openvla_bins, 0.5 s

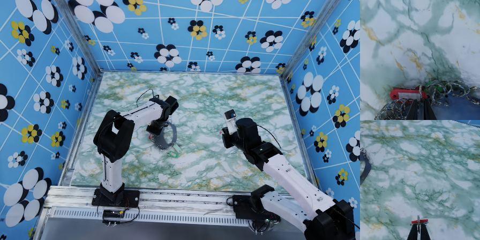R 199 46 856, -28 -28 92, 92 -34 18, 3. L -135 50 990, -31 37 88, 37 -80 47, 7. Camera 918, -1 -50 -87

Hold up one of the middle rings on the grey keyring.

128 128 128 128 128 128 0 130 128 128 128 128 128 19
